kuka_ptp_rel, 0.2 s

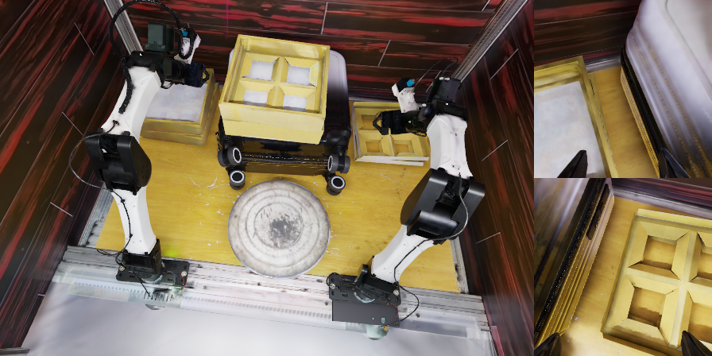R joints -16 106 95 -48 -26 -25, 463 -356 201, 56 29 -77, 32 -94 -12, 86. L joints -3 119 121 -48 17 6, 551 232 250, 64 -30 -71, -31 -94 12, 52. Camera -132 -25 914, 46 3 -89, 8 -100 1

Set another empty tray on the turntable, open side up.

R: PTP_REL {A1 -1.00, A2 1.08, A3 -2.41, A4 3.19, A5 3.18, A6 1.55}
R: GRIP(86.3)
L: PTP_REL {A1 -0.91, A2 2.05, A3 0.38, A4 1.03, A5 -4.93, A6 -2.44}
L: GRIP(51.8)
